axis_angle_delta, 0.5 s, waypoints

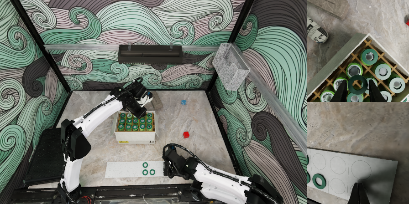R 118 -161 17, 25 30 -92, 8 -95 -29, 0. L 372 -22 189, 27 -29 -92, -72 -69 0, 30. Camera -117 -58 865, 65 -4 -76, -3 -100 2

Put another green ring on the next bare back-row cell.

right position: -1.7 -1.9 -1.6; rotation: -0.73 0.68 0.05 6.3
left position: 1.3 -0.5 -2.0; rotation: 0.73 0.48 0.49 1.4; gripper: 2.8
